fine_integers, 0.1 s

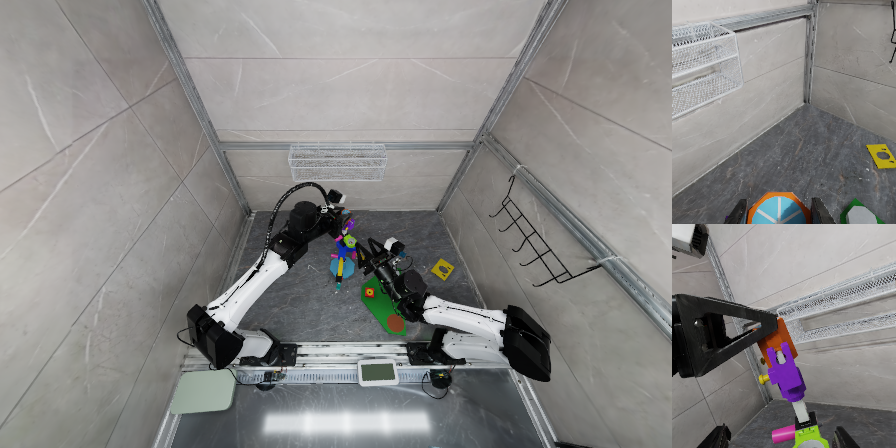R 267 -36 346, 82 51 27, 57 -75 -32, 60. L 353 29 406, 67 -71 -20, -73 -68 -4, 33. Camera -122 65 910, 65 -1 -76, -1 -100 0
26745,-3620,34576,-15628,-1696,-18586,5981,35315,2922,40560,19277,-8850,16059,3331

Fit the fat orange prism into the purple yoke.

26748,-3629,34594,-15622,-1692,-18590,6036,35001,3156,40449,18328,-8462,16743,0
